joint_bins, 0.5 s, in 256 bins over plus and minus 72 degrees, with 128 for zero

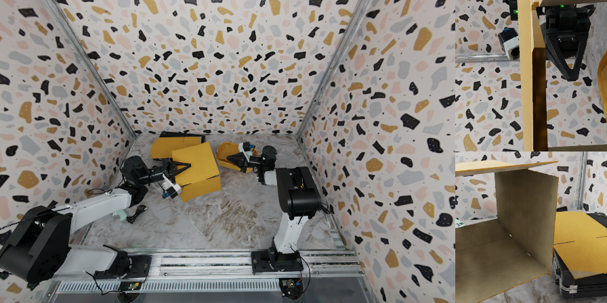R joints 2 110 50 60 -74 2, 395 -125 194, 23 97 -1, 97 -23 -2, 0. L joints -19 84 38 45 55 91, 311 51 252, 29 -96 0, 1 0 -100, 2. Camera -62 -91 791, 64 -3 -77, -3 -100 2

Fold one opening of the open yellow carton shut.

128 128 128 128 128 128 0 128 128 129 128 128 127 0
